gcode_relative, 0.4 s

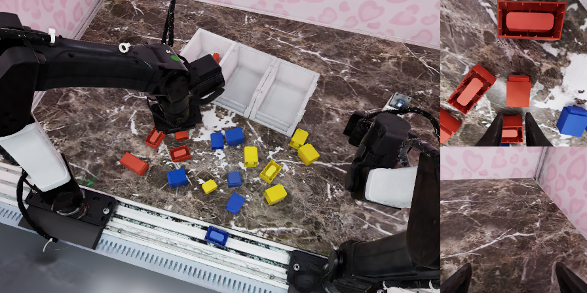R 367 -350 84, 87 -30 -40, -28 -95 11, 91. L 235 121 57, 10 10 -99, 52 -85 -3, 24. Camera -93 -75 714, 42 11 -90, 27 -96 1

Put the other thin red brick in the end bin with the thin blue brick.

T2 G91 G1 X-0.8 Y0.7 Z-1.5 A0.0 B-0.1 C-0.1 S23.6
